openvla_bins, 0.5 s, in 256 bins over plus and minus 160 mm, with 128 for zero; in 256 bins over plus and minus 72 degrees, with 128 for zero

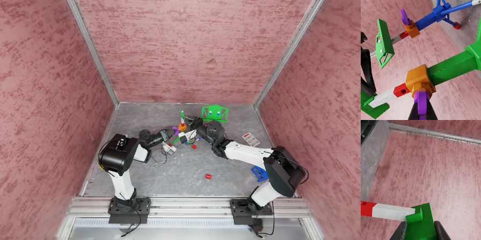R 31 -5 772, -70 -54 47, -12 -56 -82, 33. L -34 64 846, 85 -39 35, -28 24 93, 7. Camera 863, 3 -63 -78

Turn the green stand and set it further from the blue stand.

124 131 127 127 127 127 171 129 129 127 127 129 129 89
